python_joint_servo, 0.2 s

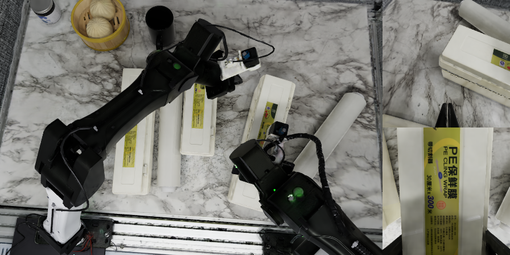R joints 45 73 49 -51 17 55, 215 -164 103, 39 -5 -92, -22 -97 -4, 83. L joints -35 128 106 -28 31 29, 413 -100 130, 15 -74 -66, -98 -21 2, 0. Camera 143 -1 780, 21 2 -98, 7 -100 0
right.servo_j([0.788, 1.267, 0.847, -0.883, 0.298, 0.966])
right.gripper.move(0.083)
left.servo_j([-0.617, 2.231, 1.858, -0.483, 0.538, 0.514])
left.gripper.move(0.000)

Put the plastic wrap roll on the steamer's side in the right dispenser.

right.servo_j([0.791, 1.270, 0.842, -0.887, 0.307, 0.971])
right.gripper.move(0.069)
left.servo_j([-0.615, 2.227, 1.858, -0.484, 0.534, 0.513])
